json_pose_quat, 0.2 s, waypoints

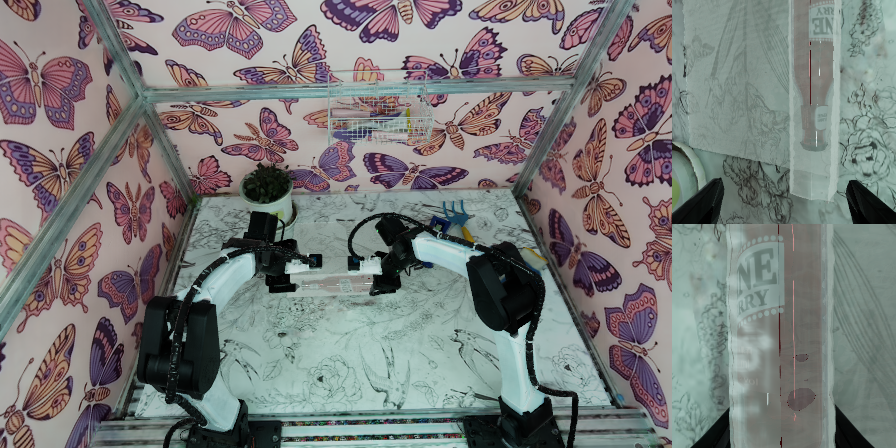R 370 -29 24, 1 44 -90, 100 0 1, 53. L 372 181 106, 35 -38 -86, -93 1 -38, 86. Camera -121 65 889, 64 0 -77, -2 -100 -2
{"right": {"position": [0.370, -0.029, 0.024], "rotation": [0.153, -0.689, -0.689, -0.163], "gripper": 0.053}, "left": {"position": [0.372, 0.181, 0.106], "rotation": [0.000, 0.653, -0.709, 0.267], "gripper": 0.086}}

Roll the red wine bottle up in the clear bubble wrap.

{"right": {"position": [0.368, -0.031, 0.027], "rotation": [0.190, -0.695, -0.683, -0.118], "gripper": 0.048}, "left": {"position": [0.365, 0.176, 0.076], "rotation": [-0.054, 0.623, -0.700, 0.345]}}
